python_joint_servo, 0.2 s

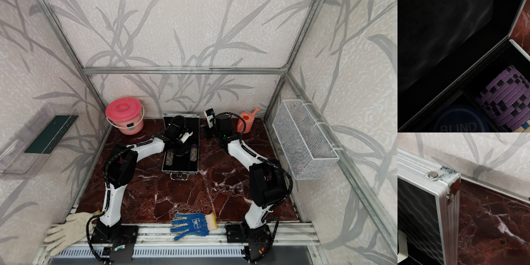R joints 18 99 71 1 -10 -5, 485 -121 212, 78 43 -45, 48 -88 -1, 57. L joints -31 126 91 -17 6 11, 468 4 51, 47 -40 -79, -69 -72 -4, 50. Camera -123 -73 886, 64 -1 -77, -1 -100 0
right.servo_j([0.321, 1.723, 1.236, 0.011, -0.171, -0.088])
right.gripper.move(0.057)
left.servo_j([-0.533, 2.203, 1.584, -0.289, 0.110, 0.193])
left.gripper.move(0.050)

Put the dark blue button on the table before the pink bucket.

right.gripper.move(0.056)
left.servo_j([-0.531, 2.207, 1.578, -0.276, 0.107, 0.189])
left.gripper.move(0.051)
